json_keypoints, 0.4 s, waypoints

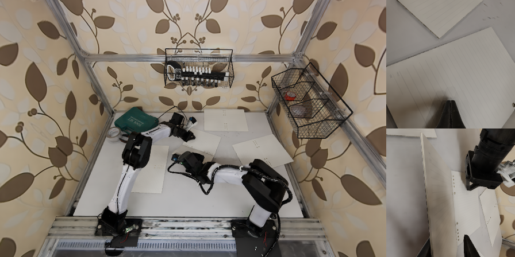R 315 -28 90, 78 12 -61, 61 -34 71, 34. L 500 -30 17, 19 -68 -71, -76 -56 33, 0. Camera -142 -38 884, 64 1 -77, 1 -100 -1
{"right": {"points": [220.8, -42.8, 163.3, 298.0, -19.0, 70.5, 331.1, -37.2, 109.2]}, "left": {"points": [476.5, 52.1, 102.2, 492.0, -35.2, 20.7, 507.3, -24.0, 14.1]}}

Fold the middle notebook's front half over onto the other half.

{"right": {"points": [219.7, -41.4, 169.5, 297.1, -13.2, 78.5, 329.5, -31.8, 115.2]}, "left": {"points": [471.9, 52.1, 94.9, 484.9, -34.2, 12.0, 499.8, -22.9, 5.0]}}
